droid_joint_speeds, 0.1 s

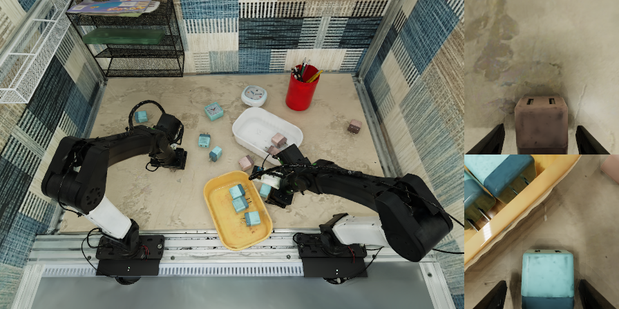R joints 35 69 26 -24 -15 -33, 171 -136 22, 15 42 -90, 94 -34 0, 67. L joints -21 91 49 -34 -4 -13, 284 204 24, 22 -2 -98, -13 -99 -1, 67. Camera -184 -19 860, 52 1 -86, -1 -100 -2

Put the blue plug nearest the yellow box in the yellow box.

[0.01, 0.00, 0.00, 0.01, 0.01, 0.01, 0.32, 0.00, -0.02, 0.01, -0.02, 0.00, 0.00, 0.26]
